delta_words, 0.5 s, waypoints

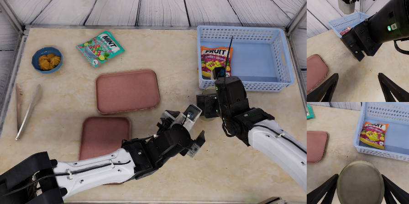R 201 743 360, -9 75 65, 99 0 14, 85. L 113 720 260, 56 51 64, 75 1 -66, 86. Camera 856, 1 91 42, 100 -1 0

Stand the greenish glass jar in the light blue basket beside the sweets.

R away 1 tipaway 0 close 23 L right 0 open 1
